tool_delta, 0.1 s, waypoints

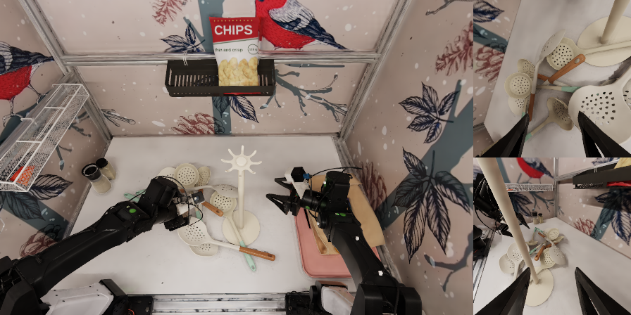R 114 644 404, -87 18 46, 47 3 88, 64. L -178 730 390, 30 78 55, 37 44 -82, 67. Camera 874, 0 77 64, 100 0 0

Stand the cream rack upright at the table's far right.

R531456486524507496499 L522523495491495520499
